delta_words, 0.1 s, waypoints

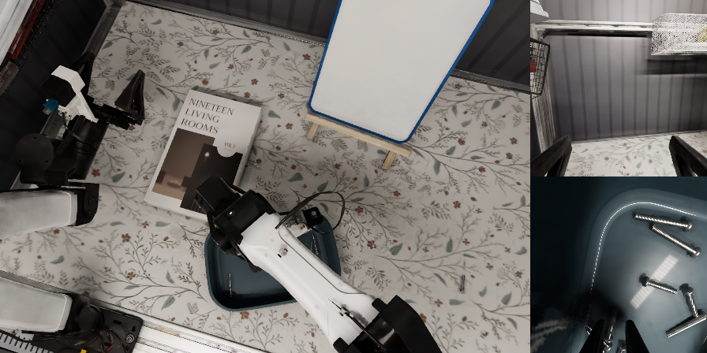R 7 723 105, 18 98 7, 35 0 -94, 18. L -254 521 367, 38 -26 89, 92 2 -39, 90. Camera 750, 0 95 32, 100 0 0

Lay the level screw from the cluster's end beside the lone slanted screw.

R left 1 down 9 away 2 tipaway 1 tipleft 1 open 1 L right 0
